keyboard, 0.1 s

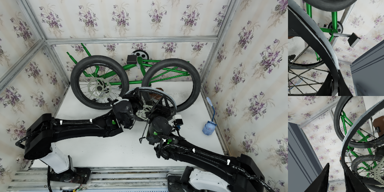R 81 491 417, 25 -9 96, -38 91 18, 35. L -34 507 496, 23 -5 97, -42 -91 5, 13. Camera 840, 0 74 67, 100 0 0

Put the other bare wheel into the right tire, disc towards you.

R> x1 L> x13
